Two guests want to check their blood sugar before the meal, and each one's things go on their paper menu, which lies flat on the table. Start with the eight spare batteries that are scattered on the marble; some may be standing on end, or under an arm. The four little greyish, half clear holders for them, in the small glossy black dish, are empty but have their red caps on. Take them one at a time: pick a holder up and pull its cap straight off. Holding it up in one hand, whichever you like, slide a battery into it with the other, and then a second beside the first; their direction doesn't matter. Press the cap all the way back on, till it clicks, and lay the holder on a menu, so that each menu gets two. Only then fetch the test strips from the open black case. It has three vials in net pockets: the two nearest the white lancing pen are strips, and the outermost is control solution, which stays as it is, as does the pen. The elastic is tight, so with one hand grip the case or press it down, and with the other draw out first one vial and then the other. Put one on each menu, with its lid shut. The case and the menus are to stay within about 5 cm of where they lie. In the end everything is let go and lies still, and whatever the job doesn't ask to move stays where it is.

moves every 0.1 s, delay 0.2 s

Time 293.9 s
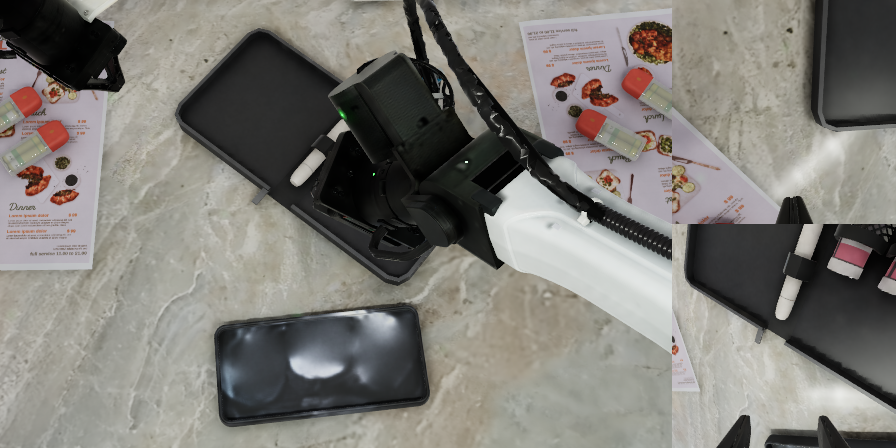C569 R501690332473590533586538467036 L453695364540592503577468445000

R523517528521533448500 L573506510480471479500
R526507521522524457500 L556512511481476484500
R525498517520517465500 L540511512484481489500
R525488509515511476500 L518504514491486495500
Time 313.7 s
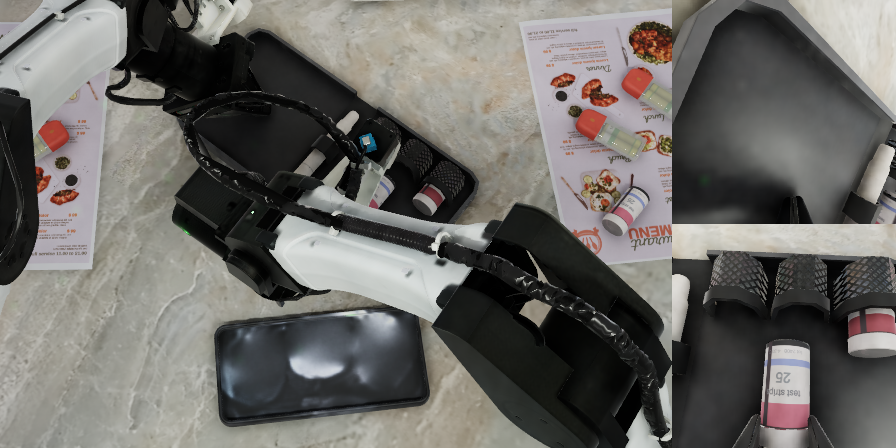C569 R509709335540574554581499441024 L483711365564577501576437487000

R508497499503503496490 L440624444479500542500
R506497499502502496490 L440624444479500542500
R504496500502501497490 L440624444479500542500
R504496501502501497490 L440624444479500542500
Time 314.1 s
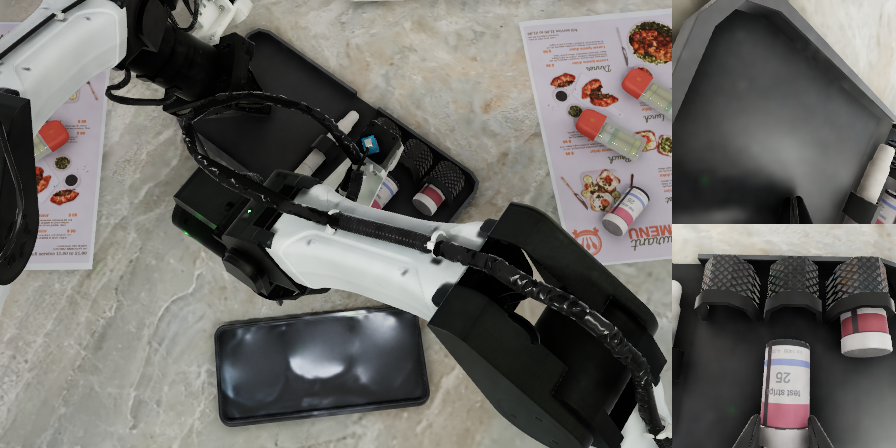C569 R510709335542573553579499439024 L483711365564577501576437487000

R503496501502501497490 L440624444479500542500
R502496501502500498490 L440624444479500542500
R502496501 L440624444479500542500
R501496501 L440624444479500542500
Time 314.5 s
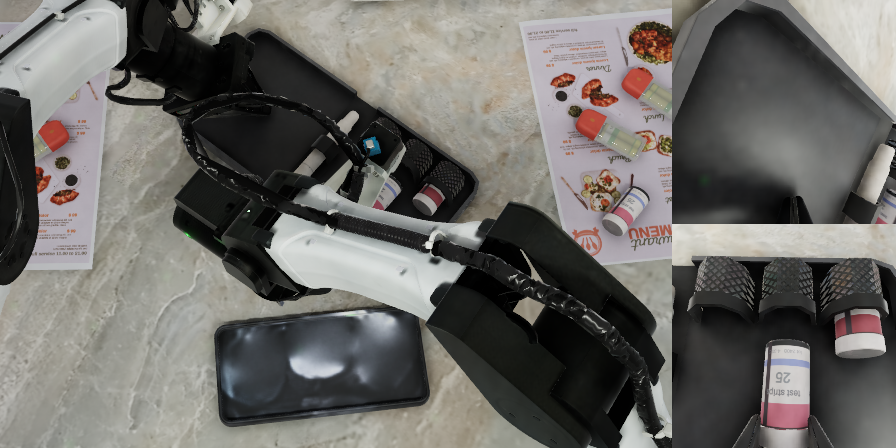C569 R511709334543573553579498439024 L483711365564577501576437487000

R501497501 L440624444479500542500
R500497501 L440624444479500542500
R500498500 L440624444479500542500
L440624444479500542500
